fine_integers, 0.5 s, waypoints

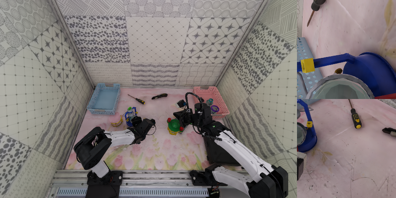R 301 -108 235, 60 62 -50, 72 -69 0, 4. L 333 137 87, 82 20 -53, -49 -23 -84, 63. Camera -112 59 886, 63 0 -77, 1 -100 1
30060,-10778,23521,-22341,-9519,-12866,353,33324,13686,8696,-18449,12890,-8197,6329

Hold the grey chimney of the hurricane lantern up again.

29662,-8074,22942,-22405,-9463,-12898,292,29338,13136,11417,-19117,13440,-8375,6438
